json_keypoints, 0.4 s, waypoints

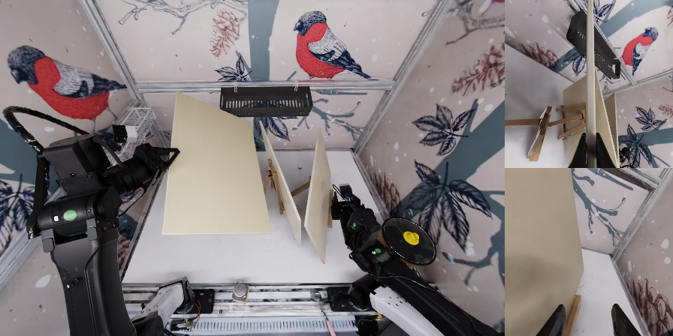R 302 -276 213, 97 -18 -15, -12 -93 35, 45. L 280 264 464, 83 -48 -30, -6 -59 80, 8. Camera -50 62 797, 64 0 -77, -1 -100 -1
{"right": {"points": [185.7, -254.3, 231.2, 306.2, -245.5, 201.7, 298.6, -305.9, 224.3]}, "left": {"points": [181.0, 321.2, 499.7, 279.6, 255.7, 475.5, 281.1, 272.4, 452.9]}}

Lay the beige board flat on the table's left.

{"right": {"points": [145.7, -232.5, 327.4, 257.0, -203.2, 280.6, 269.0, -247.2, 325.3]}, "left": {"points": [202.1, 341.6, 489.9, 300.2, 271.8, 489.0, 300.8, 275.7, 469.4]}}
